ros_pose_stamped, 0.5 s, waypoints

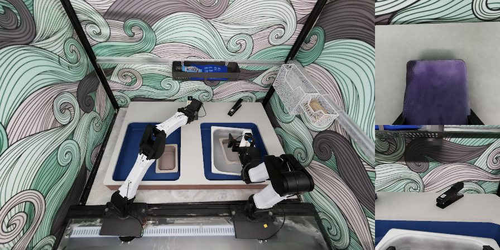R 365 -276 160, 100 4 -3, 4 -100 2, 92. L 574 4 106, 75 3 -66, 4 -100 -1, 53. Camera -142 21 857, 63 -1 -77, 2 -100 2
right_pose: {position: {x: 0.3652, y: -0.2755, z: 0.1603}, orientation: {x: -0.717, y: -0.022, z: -0.696, w: 0.006}}
right_gripper: {position: 0.0920}
left_pose: {position: {x: 0.5738, y: 0.0043, z: 0.1055}, orientation: {x: -0.912, y: -0.013, z: -0.409, w: 0.013}}
left_gripper: {position: 0.0525}

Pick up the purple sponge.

left_pose: {position: {x: 0.5741, y: -0.0031, z: 0.1053}, orientation: {x: -0.908, y: -0.016, z: -0.419, w: 0.008}}
left_gripper: {position: 0.0914}
